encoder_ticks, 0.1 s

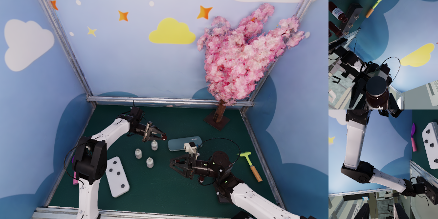R joints 32 62 26 33 -50 93, 205 -37 254, 18 98 -3, -11 -1 -99, 31. L joints -18 124 100 -48 83 -64, 365 5 211, -28 -95 -11, 67 -28 68, 25. Camera -56 -1 860, 68 0 -73, -1 -100 0
2410,2754,2343,2429,1477,3103,31,1840,3461,3188,1499,2992,1320,25

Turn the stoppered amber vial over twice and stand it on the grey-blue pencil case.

2400,2720,2302,2567,1437,3096,32,1844,3486,3201,1465,3023,1114,0
